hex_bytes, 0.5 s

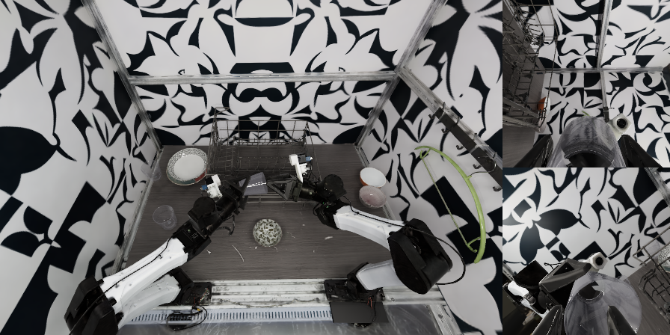R 60 565 395, -97 -19 14, -1 64 77, 35. L -16 585 400, 62 -1 78, 0 -100 -1, 59. Camera 888, 0 78 63, 100 0 0

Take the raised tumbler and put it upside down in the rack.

81880073280E8107FA9549107F38EC9F98469E7CB6
